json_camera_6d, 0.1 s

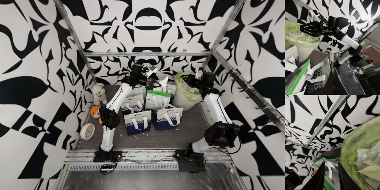R 324 -135 786, -48 -48 73, 65 36 67, 31. L 115 -63 679, 96 27 -7, -15 26 -96, 0. Camera 893, 1 -63 -78
{"right": {"position": [0.324, -0.135, 0.786], "rotation": [0.582, -0.801, -0.139, 0.654, 0.360, 0.665], "gripper": 0.031}, "left": {"position": [0.115, -0.063, 0.679], "rotation": [0.244, -0.927, -0.286, -0.146, 0.256, -0.956], "gripper": 0.000}}

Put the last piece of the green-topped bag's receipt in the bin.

{"right": {"position": [0.258, -0.136, 0.730], "rotation": [0.491, -0.852, -0.182, 0.467, 0.081, 0.880], "gripper": 0.032}, "left": {"position": [0.115, -0.063, 0.679], "rotation": [0.244, -0.927, -0.286, -0.146, 0.256, -0.956], "gripper": 0.000}}
